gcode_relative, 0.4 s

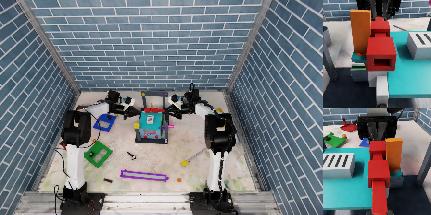R 435 -101 151, 7 96 -26, 100 -7 -1, 14. L 448 58 118, -7 -98 -21, -100 7 0, 0. Camera -120 -86 875, 63 1 -78, 0 -100 -2

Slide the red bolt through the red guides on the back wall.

T1 G91 G1 X1.3 Y8.6 Z-0.3 A0.0 B0.0 C0.0 S10.5
